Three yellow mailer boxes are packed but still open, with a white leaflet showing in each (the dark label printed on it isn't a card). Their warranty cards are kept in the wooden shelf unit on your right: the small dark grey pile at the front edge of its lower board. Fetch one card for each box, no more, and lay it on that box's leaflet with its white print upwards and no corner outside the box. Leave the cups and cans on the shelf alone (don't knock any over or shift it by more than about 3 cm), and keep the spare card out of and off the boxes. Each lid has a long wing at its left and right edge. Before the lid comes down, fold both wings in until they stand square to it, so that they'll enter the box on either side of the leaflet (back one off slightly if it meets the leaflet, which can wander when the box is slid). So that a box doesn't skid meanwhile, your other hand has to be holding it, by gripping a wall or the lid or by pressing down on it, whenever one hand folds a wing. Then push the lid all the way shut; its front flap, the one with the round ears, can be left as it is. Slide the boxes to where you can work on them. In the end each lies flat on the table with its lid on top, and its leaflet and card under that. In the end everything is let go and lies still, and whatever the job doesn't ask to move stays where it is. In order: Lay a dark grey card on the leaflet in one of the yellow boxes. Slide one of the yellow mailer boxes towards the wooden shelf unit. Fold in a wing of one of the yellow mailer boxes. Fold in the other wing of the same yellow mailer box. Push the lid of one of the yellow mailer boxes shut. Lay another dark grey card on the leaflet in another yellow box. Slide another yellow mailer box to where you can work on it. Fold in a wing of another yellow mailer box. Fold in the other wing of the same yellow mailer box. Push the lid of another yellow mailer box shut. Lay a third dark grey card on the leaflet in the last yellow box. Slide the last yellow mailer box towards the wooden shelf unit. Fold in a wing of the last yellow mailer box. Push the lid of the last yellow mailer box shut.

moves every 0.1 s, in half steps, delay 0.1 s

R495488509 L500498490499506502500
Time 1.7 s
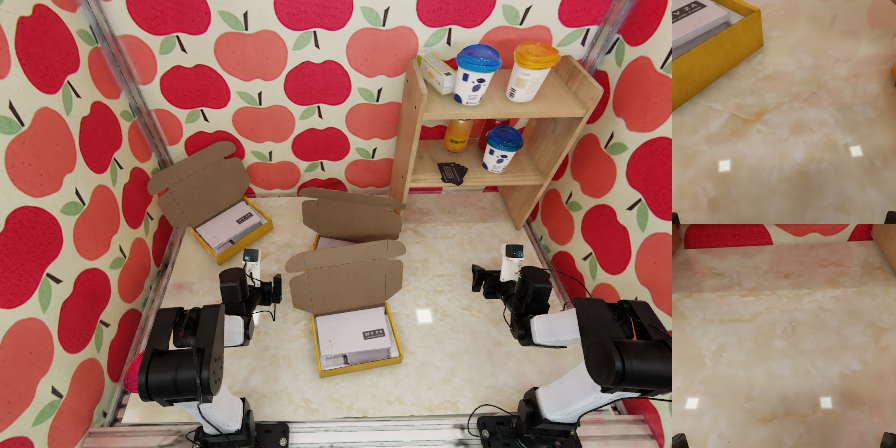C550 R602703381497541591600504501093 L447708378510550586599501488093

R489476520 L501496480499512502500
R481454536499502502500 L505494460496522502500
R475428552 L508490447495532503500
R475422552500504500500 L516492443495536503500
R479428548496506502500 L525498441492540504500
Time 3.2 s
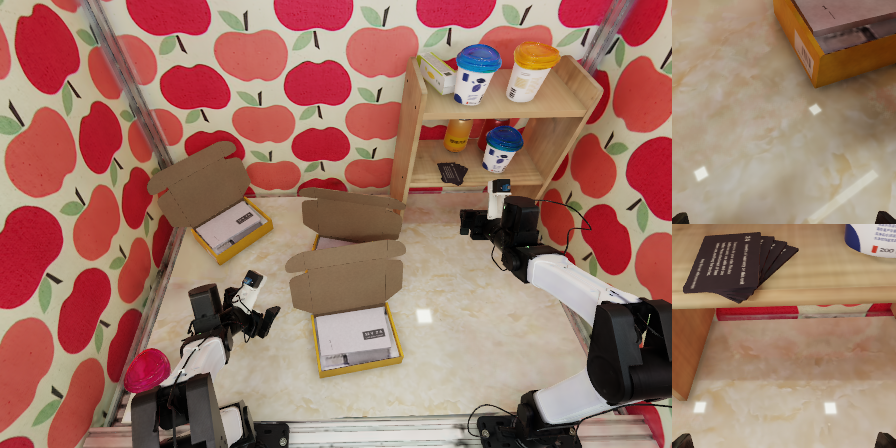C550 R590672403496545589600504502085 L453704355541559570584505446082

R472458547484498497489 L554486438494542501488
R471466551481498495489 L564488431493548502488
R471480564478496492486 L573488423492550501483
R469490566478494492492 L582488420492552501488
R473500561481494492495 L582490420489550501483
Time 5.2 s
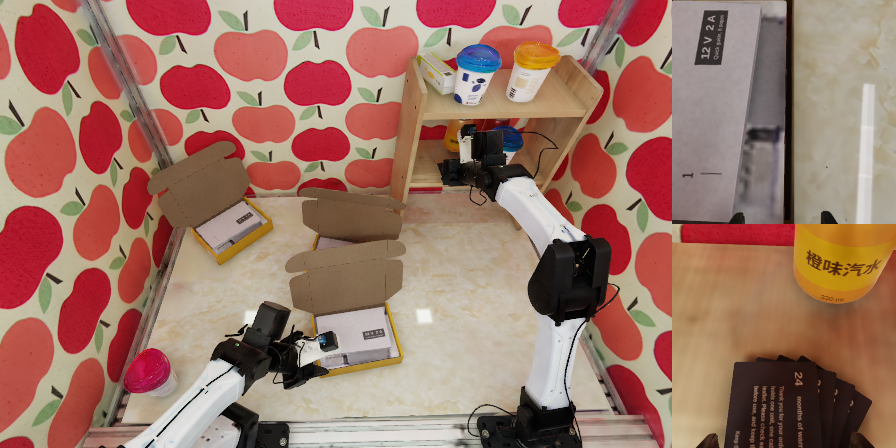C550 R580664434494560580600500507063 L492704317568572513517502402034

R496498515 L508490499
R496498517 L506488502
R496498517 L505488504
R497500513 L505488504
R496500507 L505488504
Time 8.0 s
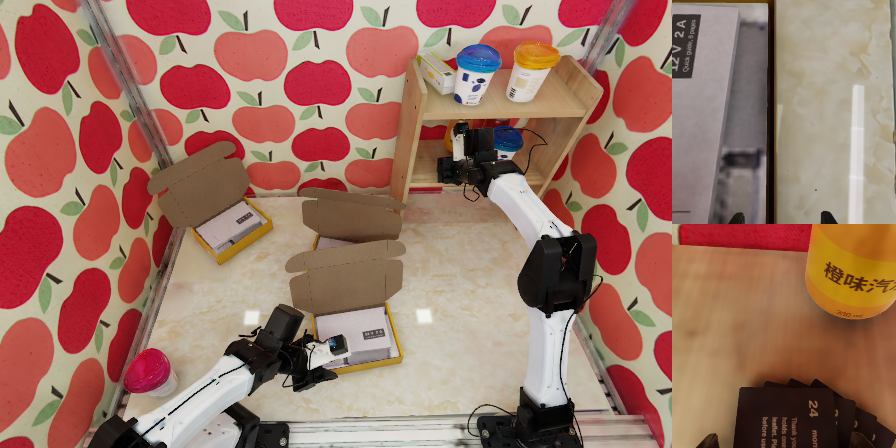C550 R578666439495560580600498508063 L497707316569572509515498401034

R502508504 L501524508
R501510506 L501526506
R501514506 L502524504
R502514504 L501524506
R502514504 L499524504502496504500
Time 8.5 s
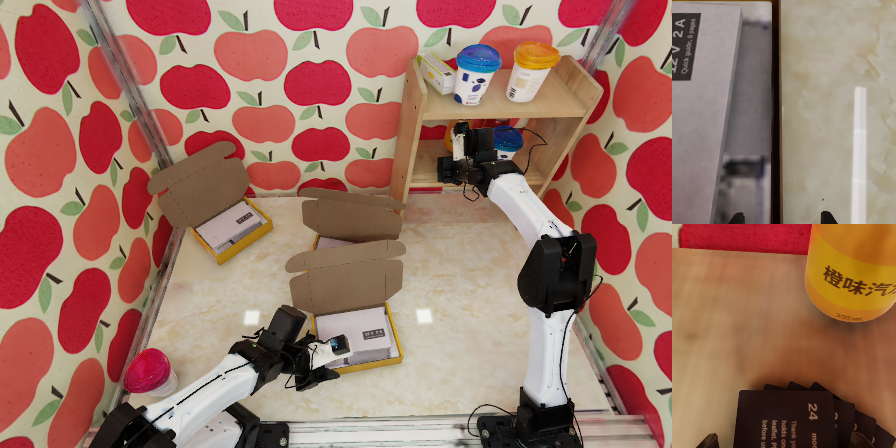C550 R578666439495560580600498508063 L498710316569571510515499401033

R500514503 L499526504503496505500
R502514501 L497524503503496505500
R502514501 L495522503502496504500
R502514501 L493516505502494504500
R502506501 L492516504502494504500
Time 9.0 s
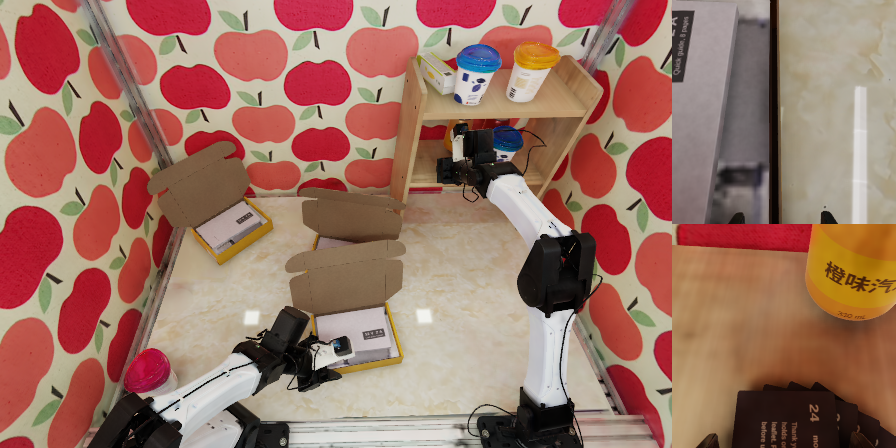C550 R578667439495560580600498508063 L499711317569572509514499401033

L493516502502496504500
L490516502502496504500
L493514502
L496508502
L499504502
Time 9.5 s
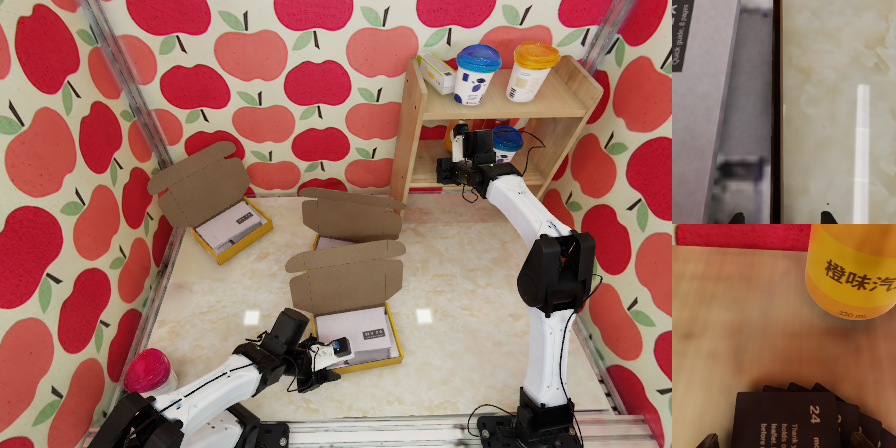C550 R578667440495559580600499507063 L499713317568572511516500401033

hold
hold
hold
hold
R501504498 L498500499500500500467
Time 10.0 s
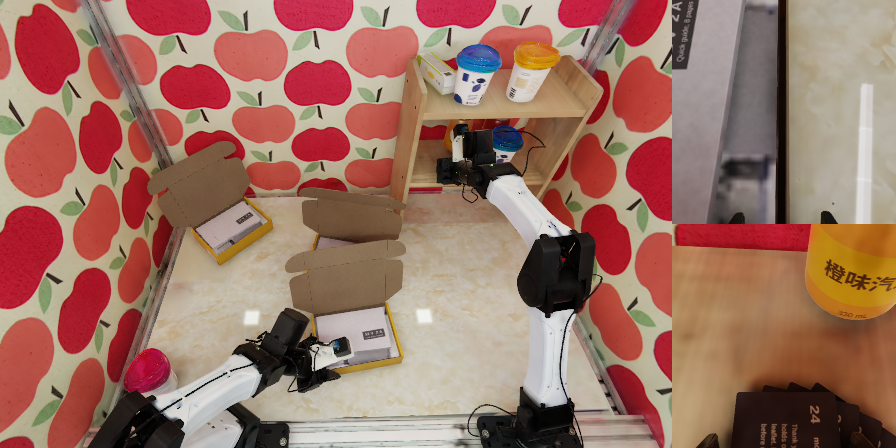C550 R578667440495559580600499507063 L498713317568573512517500401033

R501506498 L498500499500500500467
R500506500 L498502496499500502488
R498506499
R500506497500500500485
R500506497500500500485
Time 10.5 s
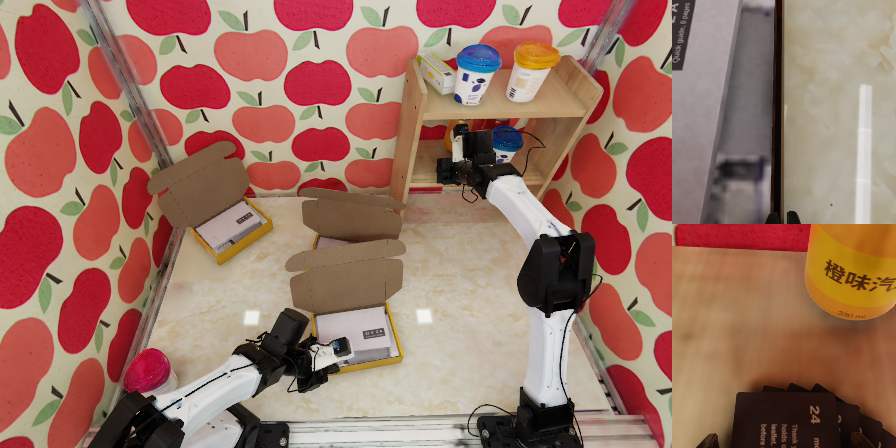C550 R578667440496559581600498507060 L499713317568572511516500401003

R497504497499498502492
R492504494
R492506494
R492506494
R492506494
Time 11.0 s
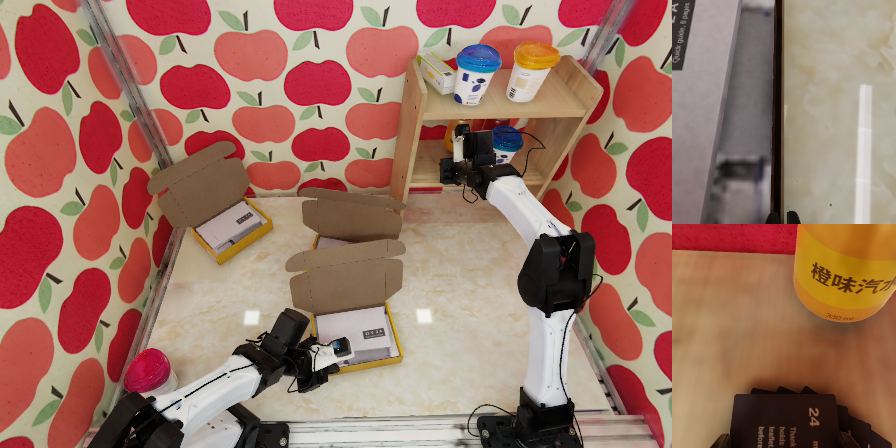C550 R579667440497558581600497505051 L499713317568572512517500401003

R492506494
R492500494
R494494492
R492486491
R492480491
R493476489
R493472489496498502500
R495466491
R497462495
R496464499
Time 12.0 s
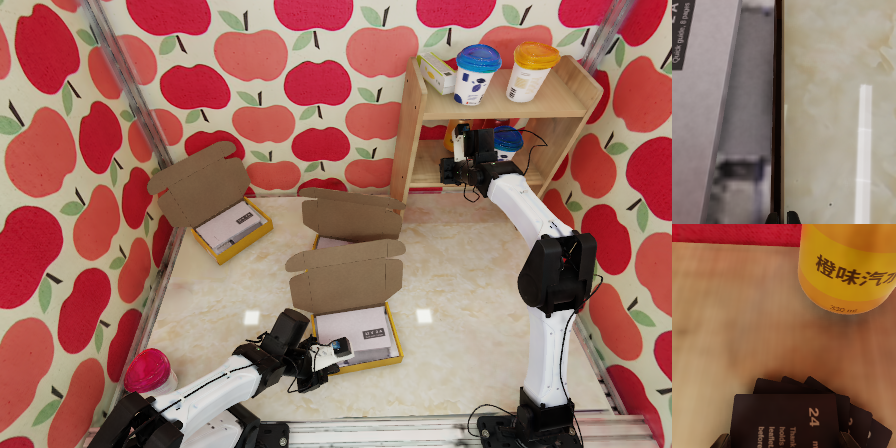C550 R579667439496561579600498506051 L499713317568572512517500401003

R496468502
R496474502
R495476503
R496474505506500499500
R496474505507500501500
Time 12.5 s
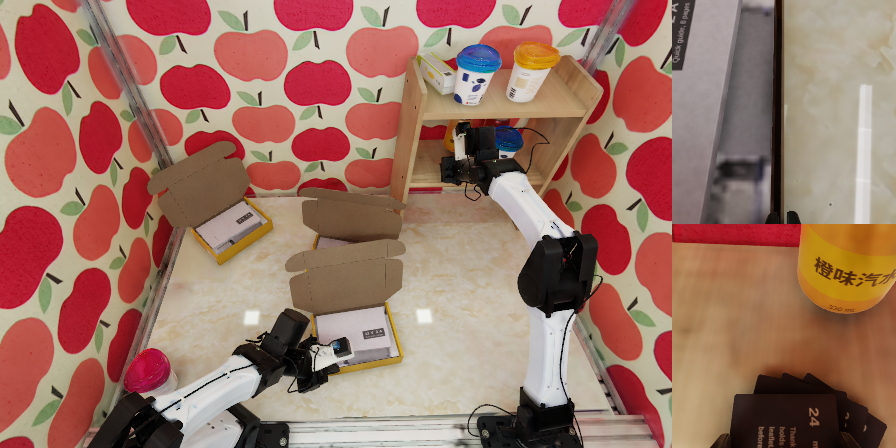C550 R579666438496562579600499506051 L499713317568572512517500401003

R496476505506500499500
R497484503
R497486503
R502496501
hold
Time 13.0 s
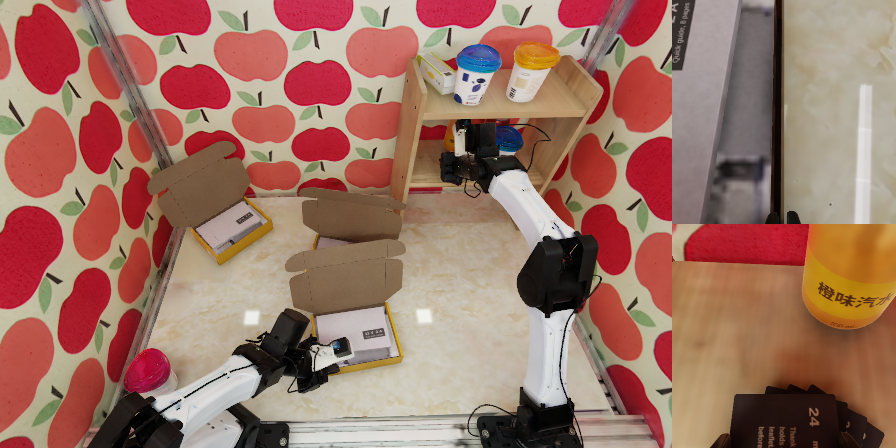C550 R578662439495560580600499507051 L499713317568572512517500401003

hold
R503500490 L509486508505502494498
R504500480 L517472514510502488498
R507498454 L532456524517504483498
R509482430 L549442535522504477498
R509448414509500502500 L564442542522502477498
R509444404509500502500 L578442546522500477498
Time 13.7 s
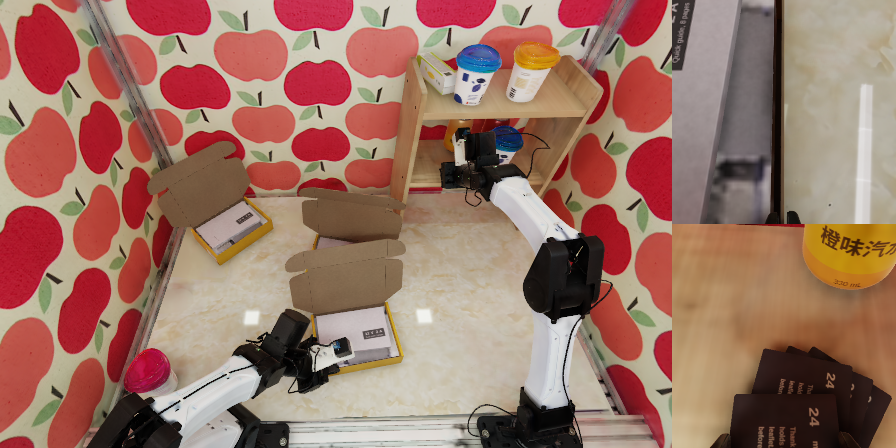C550 R578667432496563577600498507051 L499713317568573512517500401003

R507438413510500503500 L595440555520498475498
R508436418512498505500 L605438561522494474498
R506436420511496506500 L616436567520492472498
R506440417508494506500 L623434568521490471498
R504446413506488508500 L627434569520488470498
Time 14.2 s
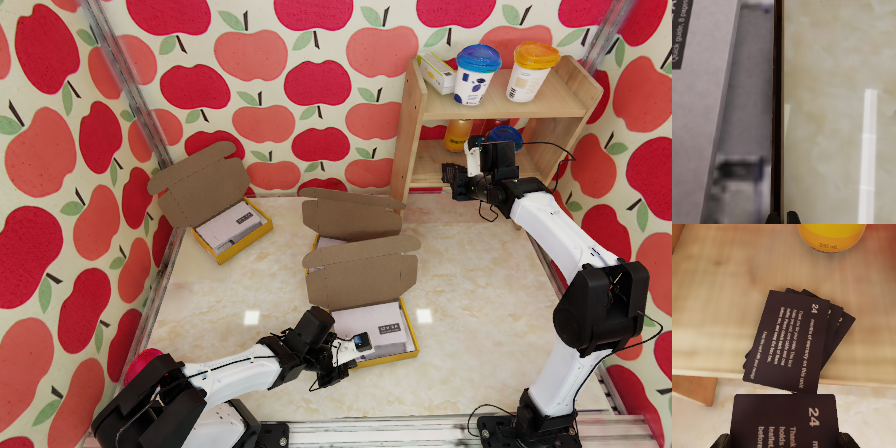C550 R580659416494561579600499508051 L510713320566574513518501402003

R504458407504486508500 L630434565520488470498
R502478400501480506500 L630432568518486468498
R500500500500500500500 L500500500500500500498
R500500500500500500500 L500500500500500500498
R500504513
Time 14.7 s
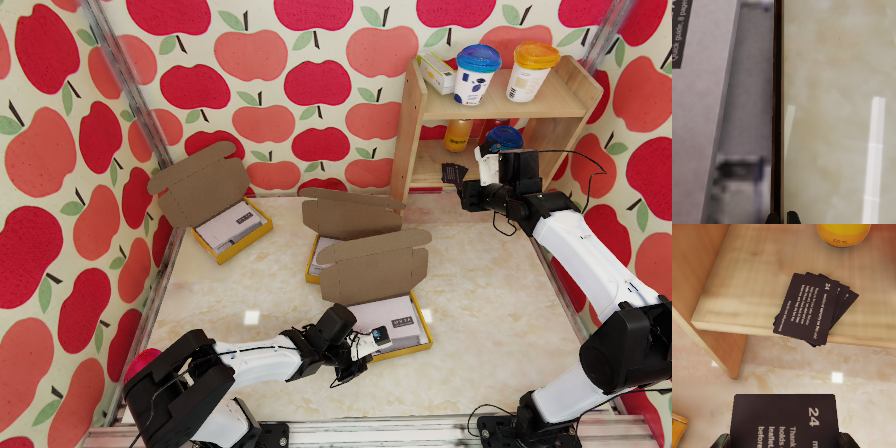C550 R579652402486559580599503515051 L518713323565574516521502402003

R509504489
R509492489
R509492489
R508490478502498501500 L512480510503500490498
R508488468502492501500 L524460518509502479498
R507484444500480503500 L539440525516504471498
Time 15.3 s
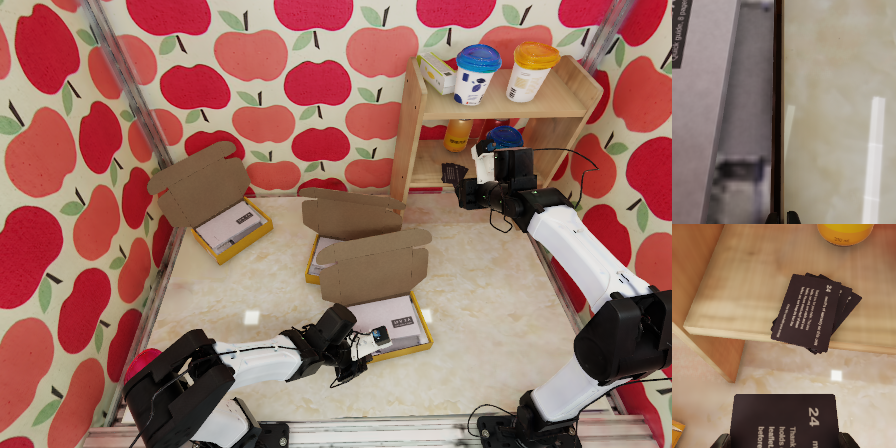C550 R578654405487560579599503514051 L518713323565574516521502402003

R506482427499468504500 L552420535521504465498
R503492412499460504500 L560420537521502465498
R493504404498454506500 L569420539521502465498
R483526404496450505500 L581420543521500465498
R478540407496450505500 L590420548521498465498
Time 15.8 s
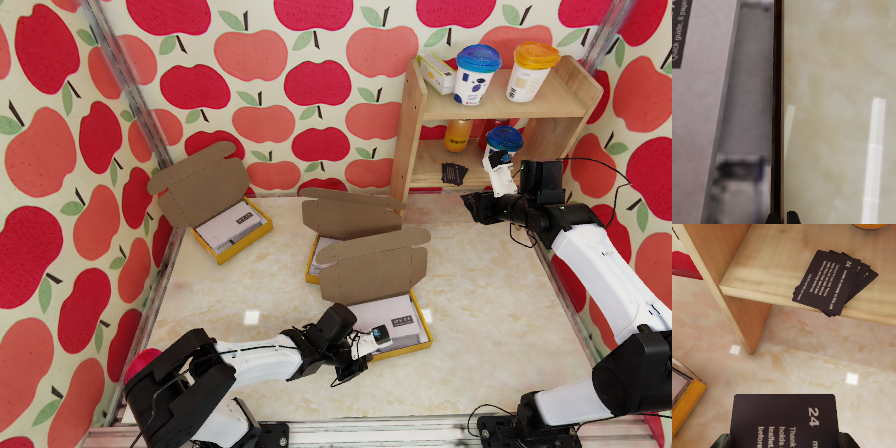C550 R580652393474560576596506528051 L518713324565574516522502402003

R475552414499450504500 L596418547521498465498
R472558420500452503500 L597418549521498465498
R472560430506454502500 L598420547521498465498
R470556439509456502500 L600418548519496464498
R471558447513458503500 L601418547519496464498
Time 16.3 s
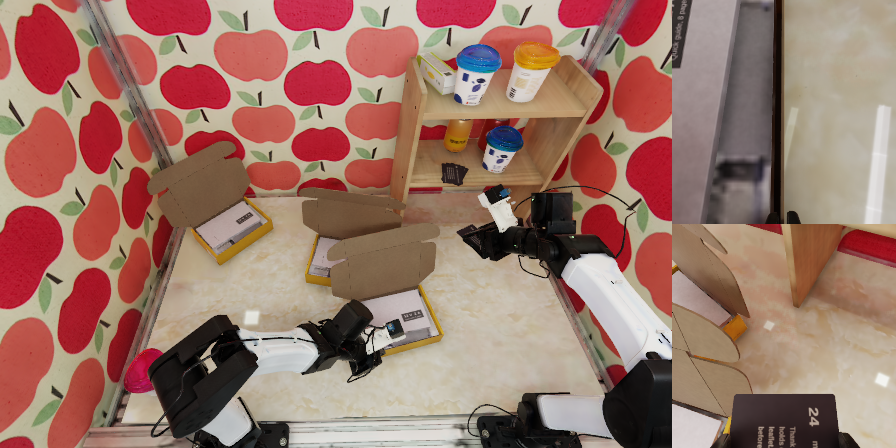C550 R577666376453562562584511552051 L527713327564574518525502403003

R471556453514458501500 L601416547519496464498
R473560460516460503500 L601416547520496462498
R472560464517460501500 L601416547520496462498
R473562470517460501500 L602416545518496463498
R473562473517460501500 L602414545518496463498
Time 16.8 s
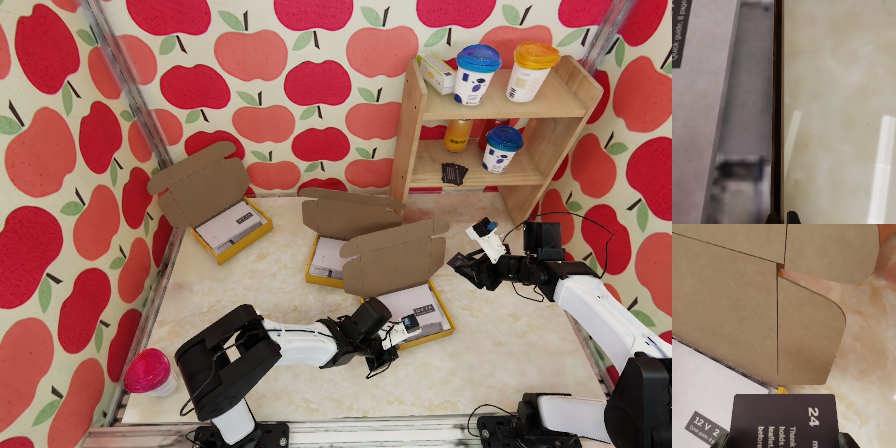C550 R573681367440561552571511570051 L535713330564574521528503404003

R475560480516462500500 L602414545518496463498
R480556481513466500500 L599416543518496463498
R481544485513468500500 L599416543518496463498
R481538485512472502500 L601416541516496464498
R484532484510476503500 L602414543516496464498
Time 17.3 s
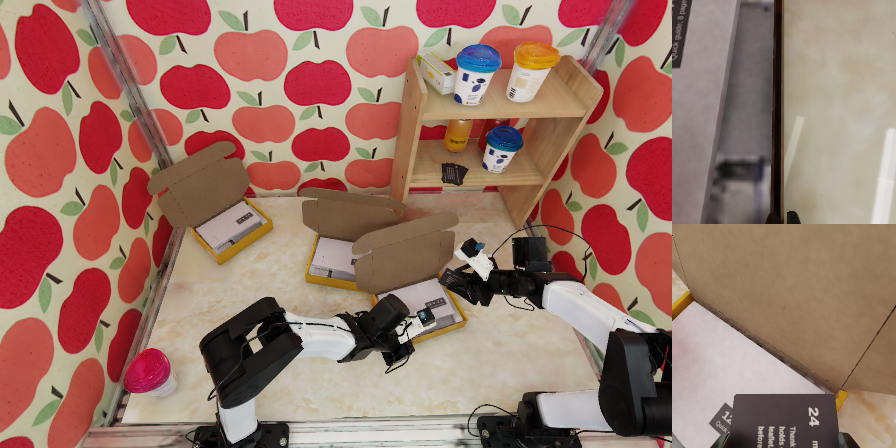C550 R570693364433560543557506582051 L544713334564574523531503405003

R486528483507478504500 L601414541516496464498
R487524484505480504500 L593418538515496466498
R487524484505482504500 L586422534514496467498
R488524483503484503500 L577426529513496469498
R487524481502484504500 L572426528514498470498
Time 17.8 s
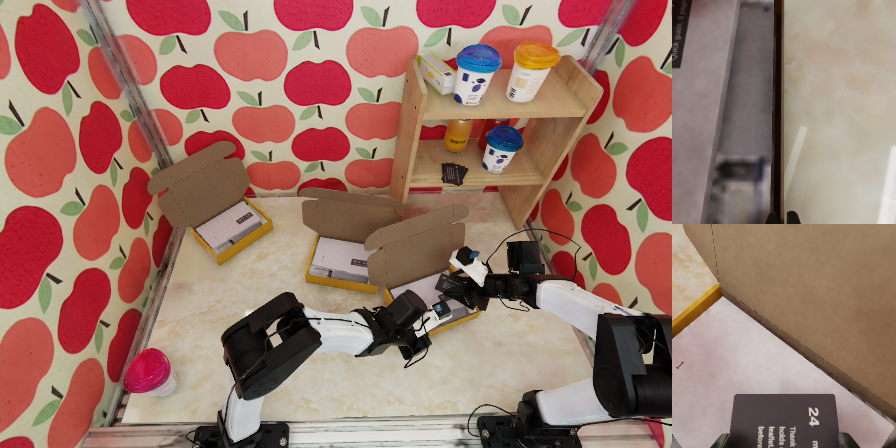C550 R568698363429559539549502587051 L553711337564572526535503406003

R488522483502484504500 L565424528514498470498
R488522483501486506500 L562424525514500470498
R491516482499488504500 L550440518510500475498
R491510482499490504500 L541458513507502479498
R493506484498492506500 L541456513508502478498
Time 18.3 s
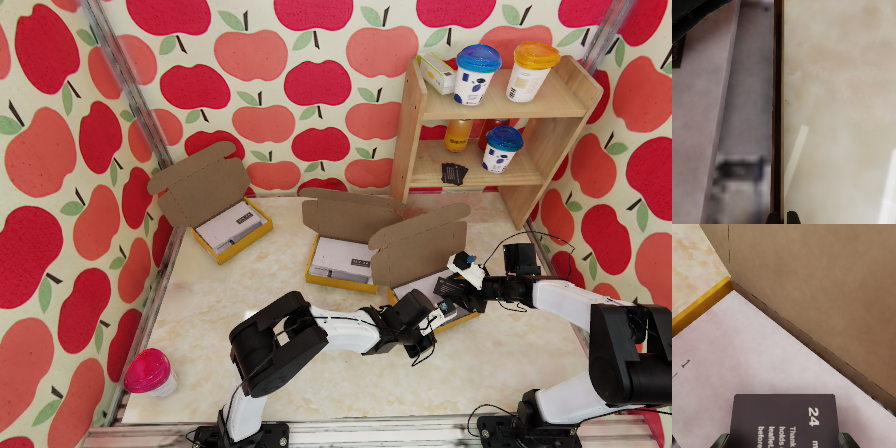C550 R568701363428559536545500589051 L555712338563573527536503407003

R493504484498494506500 L538462510505502481498
R493504484498494506500 L536468509505502481498
R493504484498494506500 L532474505503502484498
R494504485496496505500 L532476505503502484498
R496504489 L529482503501502486498
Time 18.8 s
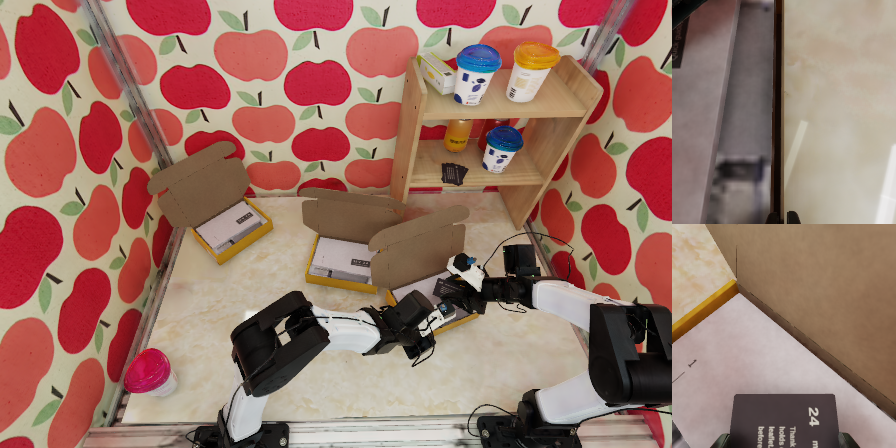C550 R567702362427559535543500590051 L555713338562574527536503407003

R498502493 L526486503500502487498
R499502494 L523492501499502489498
R500502497 L521496499498502490498
R500504497 L518502497498502493498
L517506496497502495498
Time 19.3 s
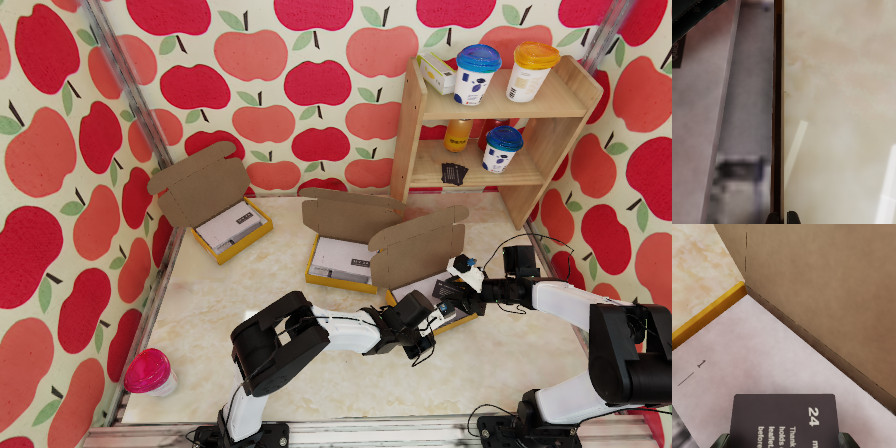C550 R566702361425558534542501591051 L555713338562574527537503407003

L517506496497502495498
L517504496497502495498
L517506496497502495498
L517504496498502493498
L517504496498502493498
L517504496498502493498
L517504496498502493498
L517504496498502493498
R500504503 L517504496498502493498
R496508505 L517504496498502493498
R490520510500498500500 L517504496498502493498
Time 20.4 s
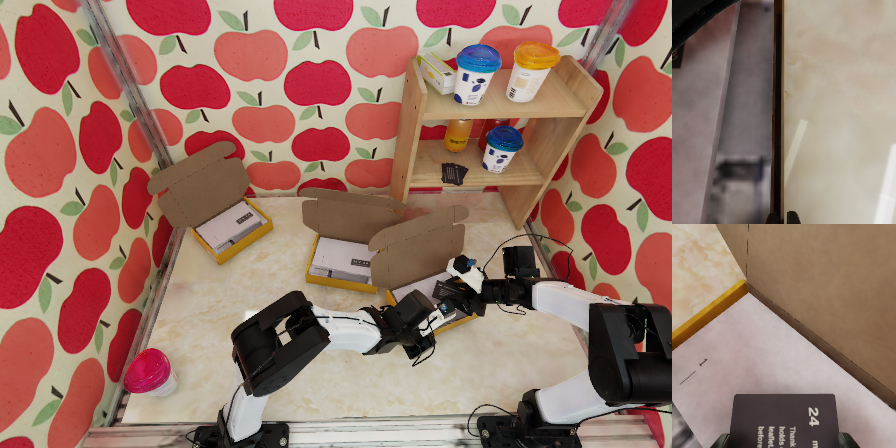C550 R566702361425558533542502591051 L555713338562574527537503407003

R483526517 L517504496498502493498
R479532522 L517504496498502493498
R477530525506498499500 L517504496498502493498
R482522529507500498500 L517504496498502493498
R484516529507500498500 L517504496498502493498
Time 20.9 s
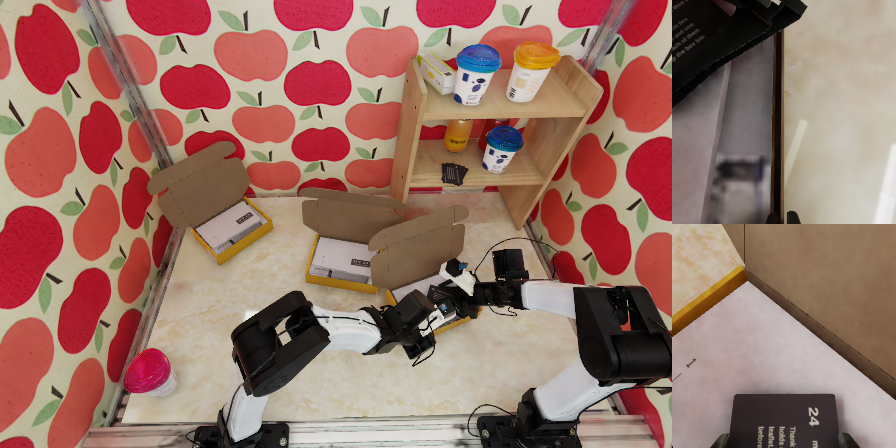C550 R563709362424558530540505592051 L555713338562574527537502407003

R491510524507502498500 L518504494498504493498
R495506519505502497500 L516504493499506494498
R494506516504502495519 L516504493499506494498
R497506513502502494519 L516504493499506494498
R499508514502502494512 L516504493499506494498
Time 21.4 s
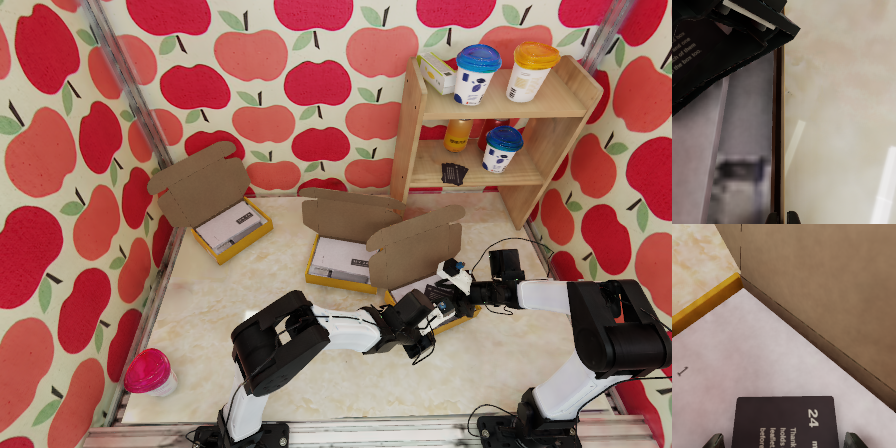C550 R562710363423556530539504592063 L555713338562574527539501408003

R502508517504504493500 L516504493501506496498
R500506516502504494500 L516504493501506496498
R500506516502504494500 L516506493499506494498
R505500512502504494500 L516504493499506494498
R510494510502504494500 L516504493499506494498
R521476509504504495500 L516504493499506494498
R532458508507506495500 L516504493499506494498
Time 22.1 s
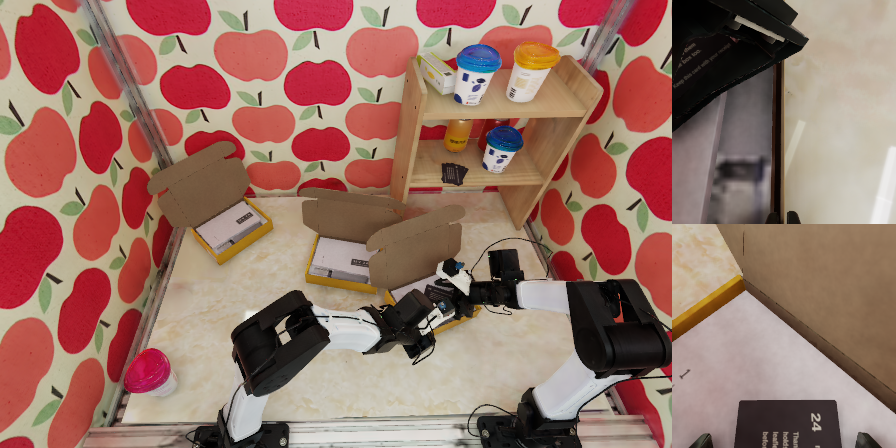C550 R561710363423556529538505592069 L555713338562574527539501408003

R547440515510510498500 L516504493501506496498
R558424527519512502500 L516504493501506496498
R564428542523512506500 L516504493501506496498
R563436544524508512500 L516504493499506494498
R562448548523504516500 L516504493499506494498
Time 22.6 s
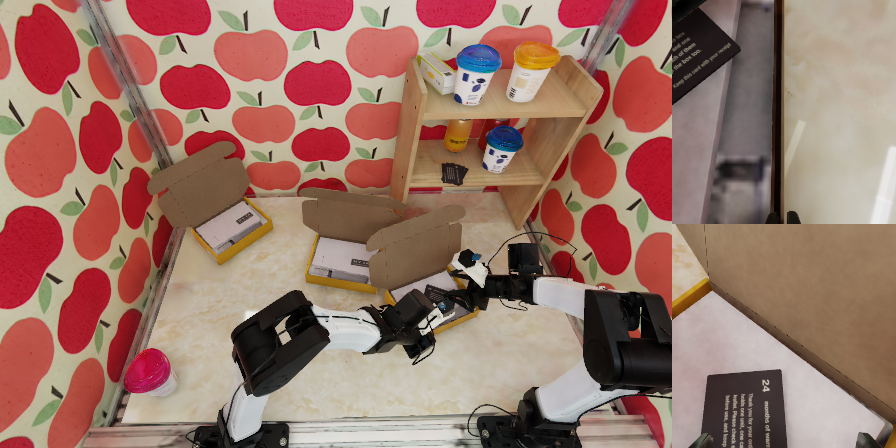C550 R572703368427555539547500588069 L555713338562574527539501408003

R561458552523498519500 L516504493499506494498
R555476559521492522500 L516504493499506494498
R550484562521486525500 L516504493499506494498
R533488566520478529500 L516504493501506496498
R518490569519472534500 L516504493501506496498
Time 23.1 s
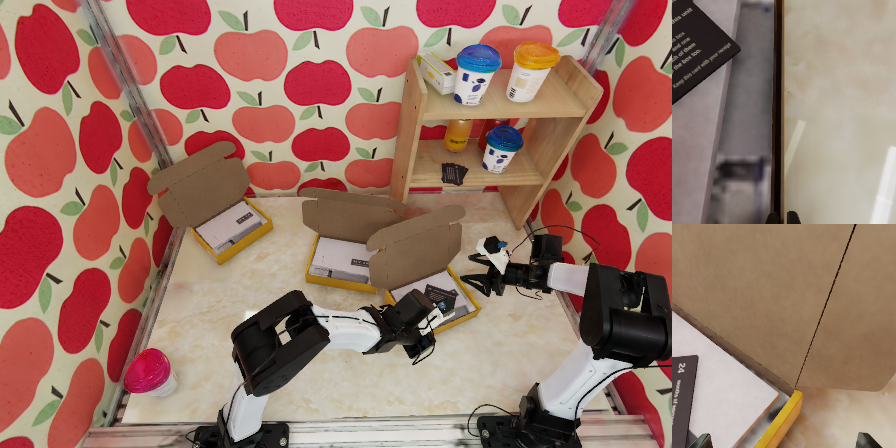C550 R585702380422544545550499587069 L555713338562574527539501408003

R490488562515468535500 L516506493501506496498
R471486551511468537500 L516504493499506494498
R470478524507476529500 L516504493499506494498
R457474506504480524500 L516504493499506494498
R450474495503484518500 L516504493499506494498
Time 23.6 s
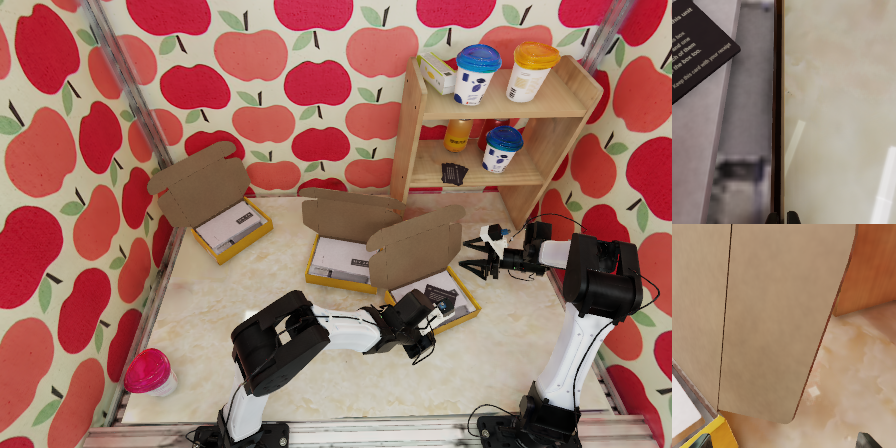C550 R586705393412529536538501592069 L555713338562574527539501408003

R454476499503488515500 L516504493501506496498
R460482498503492513500 L516504493501506496498
R470488496501496511500 L516504493499506494498
R474488494500498510500 L516504493499506494498
R476482498502498507500 L516504493499506494498
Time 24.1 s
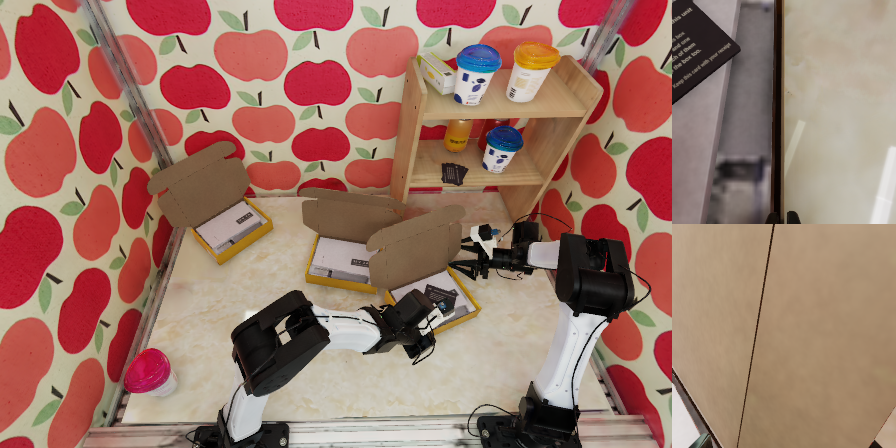C550 R577704391408524531532503595069 L555713338562574527539501408003

R476478501505498507500 L516504493499506494498
R483476502506498505500 L516504493501506496498
R484474500505498504500 L516504493501506496498
R485474503506498502500 L516504493501506496498
R484474500506498502500 L516504493499506494498
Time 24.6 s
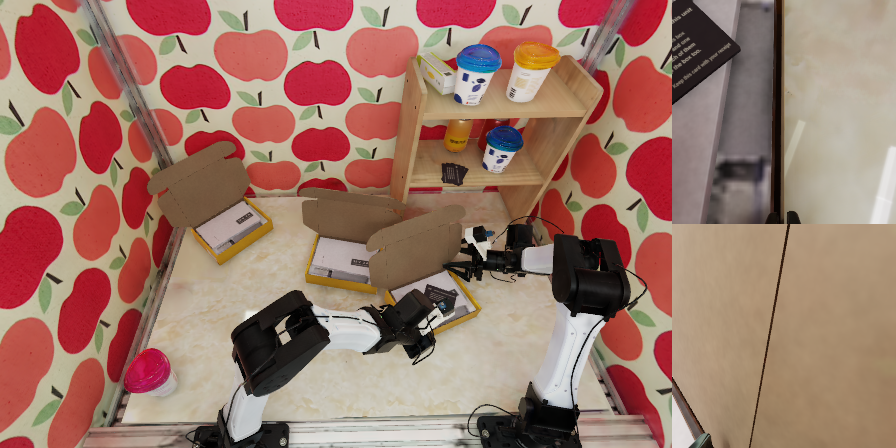C550 R574705391408523530532505595069 L555713338562574527539501408003

R487476500506498502500 L516504493499506494498
R494474501506500502500 L516504493499506494498
R497474503506500502500 L516504493499506494498
R499474502 L516504493501506496498
R499474502507500501500 L516504493501506496498
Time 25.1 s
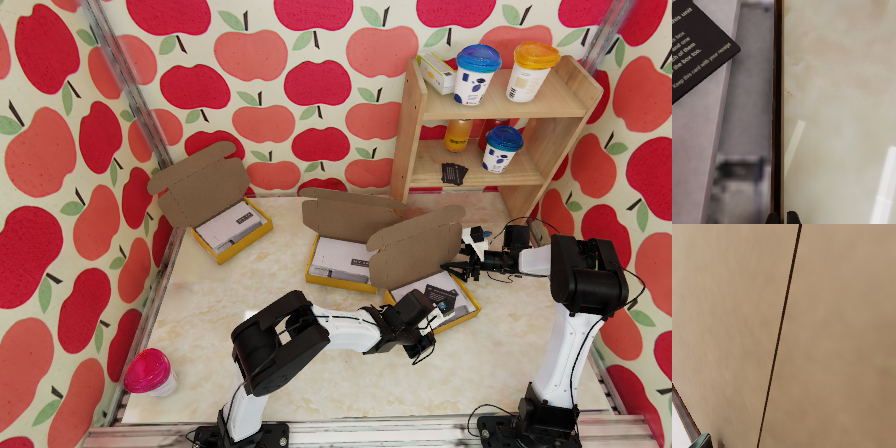C550 R572705391407522530532505595069 L555713338562574527539501408003

R499476502506500499500 L516504493499506494498
R499480502 L516504493499506494498
R498490499 L516504493499506494498
L516504493499506494498
L516504493501506496498
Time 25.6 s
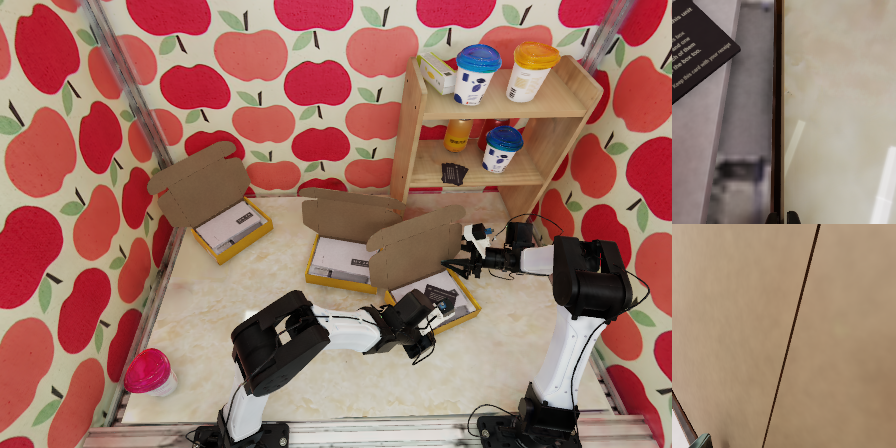C550 R572702391407522531532502595069 L555713338562574527539501408003

L516504493501506496498
R504500493 L516504493501506496498
R510496488 L516504493499506494498
R522490474 L516504493499506494498
R530484463 L516504493499506494498
R535482451 L516504493499506494498
R536480444 L516504493501506496498
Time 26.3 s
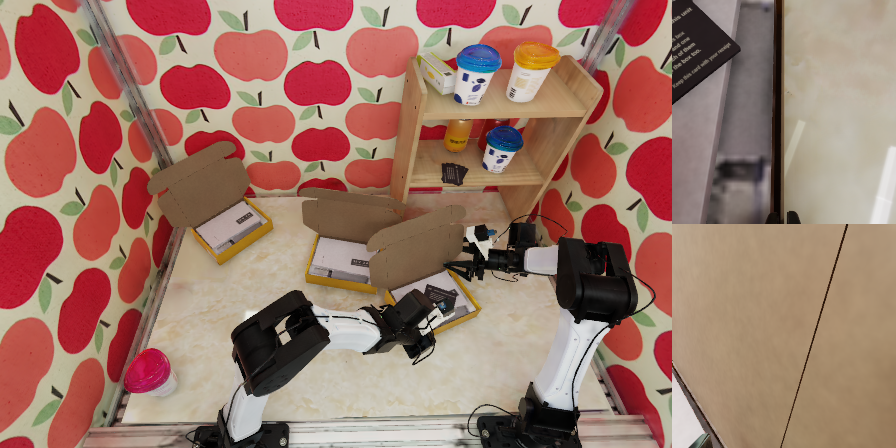C550 R574700388408523531532503595069 L555713338562574527538501408003

R523484441 L516504493501506496498
R511486442499496504500 L516504493499506494498
R503490449499496504500 L516504493499506494498
R500492459499496504500 L516504493499506494498
R500492466 L516504493501506496498
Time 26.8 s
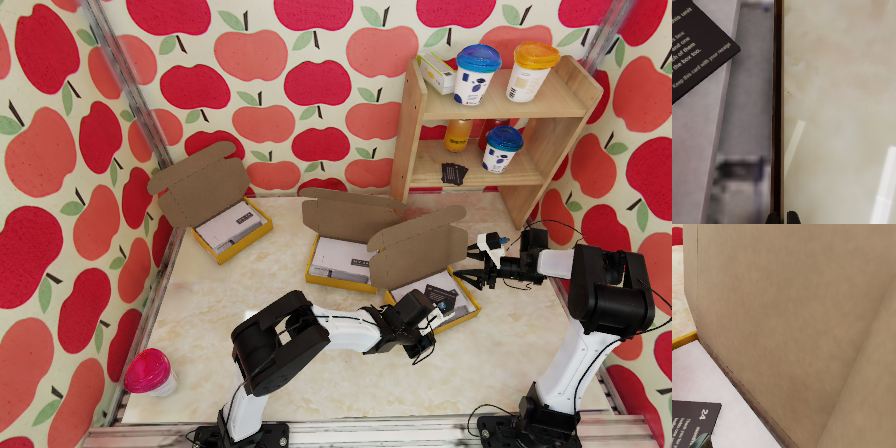C550 R577697380407523530531502595069 L555713338562574527538501408003

R497494472 L516504493501506496498
R498494475 L516504493499506494498
R498494480 L516504493499506494498
R497492485 L516504493499506494498
R493492486 L516504493501506496498
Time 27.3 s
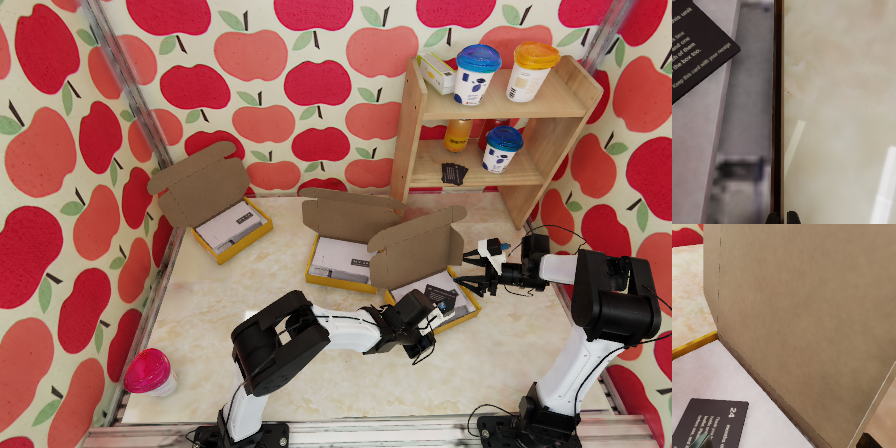C550 R576697375407523529531502595070 L555713338562574527538501408003

R495494491 L516504493501506496498
R498494496 L516504493499506494498
R500496500 L516504493499506494498
L516504493499506494498
L516504493499506494498
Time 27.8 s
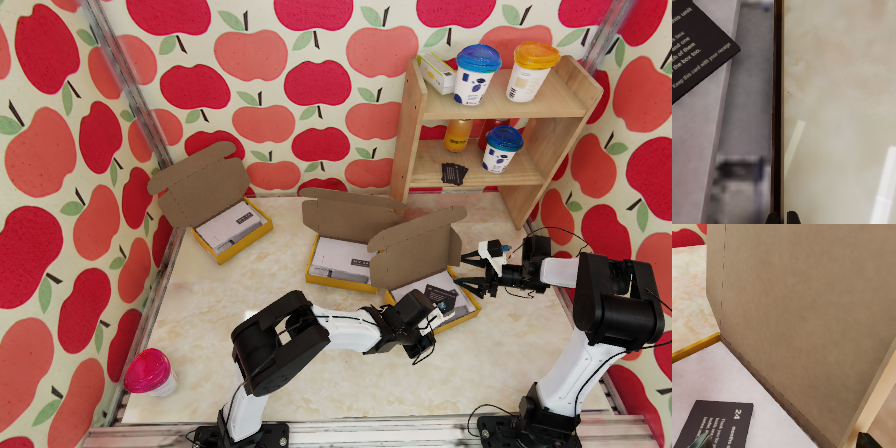C550 R575696374407523530531502595070 L555713338562574527538501408003

R500498497 L516504493501506496498
L516504493501506496498
L516504493499506494498
L516504493499506494498
L516504493499506494498
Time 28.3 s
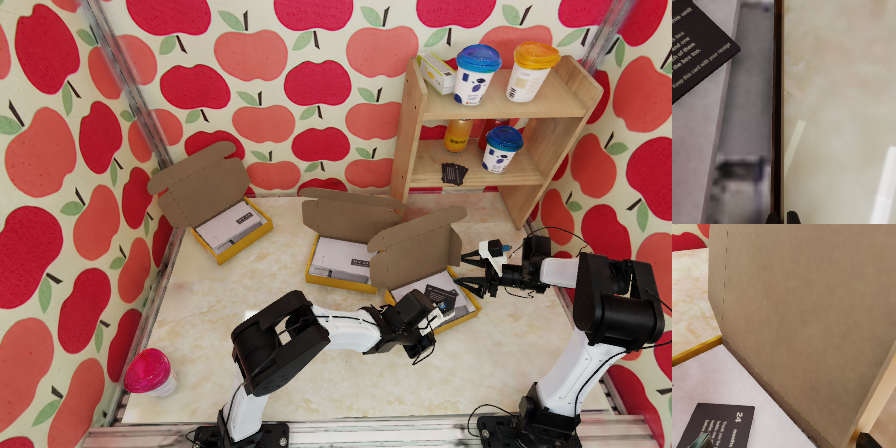C550 R575695374407522530531502595070 L555713338562574526538501408003

L516504493501506496498
L516504493501506496498
R508500494 L521500494499506494522
R515498489 L522496495499506494522
R527494476500500497500 L525478495501506496516
